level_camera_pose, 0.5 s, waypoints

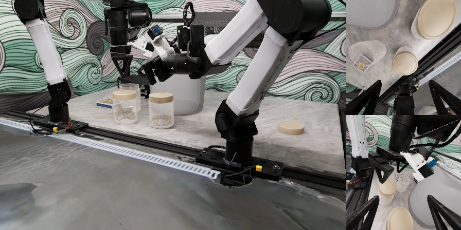R -64 114 901, -65 11 76, 67 -38 63, 94. L -169 146 963, 4 100 3, 23 2 -97, 92. Camera 324, 0 30 96, 100 0 0
R484529475435511576567462563094 L458536491504600503523502403092

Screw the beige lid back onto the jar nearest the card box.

done
